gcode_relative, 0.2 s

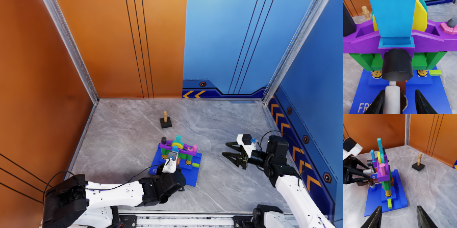R 247 -180 203, 46 85 -24, 88 -48 0, 46. L 216 51 115, 84 -23 -49, -28 -96 -2, 44. Camera -135 49 872, 66 1 -75, 1 -100 -1

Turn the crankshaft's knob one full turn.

T1 G91 G1 X0.0 Y0.0 Z0.0 A0.0 B0.0 C0.0 S44.8
T2 G91 G1 X-0.3 Y-0.2 Z-0.3 A0.0 B0.0 C0.0 S0.0
